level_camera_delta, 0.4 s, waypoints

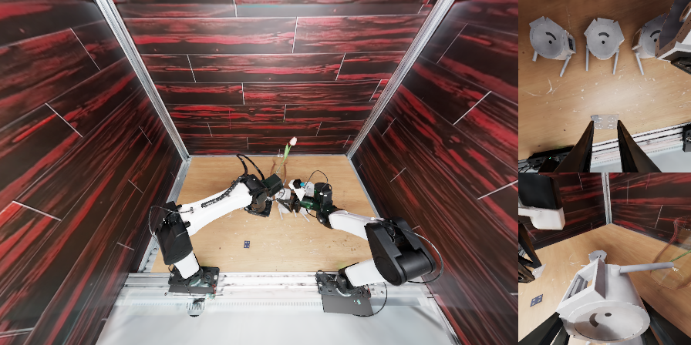R 116 655 381, -84 30 45, 51 16 85, 72. L -2 642 297, 5 99 16, 96 0 -27, 32. Camera 795, 0 78 63, 100 1 0

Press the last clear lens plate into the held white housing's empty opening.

R444463511508478521459 L497432520511485500490
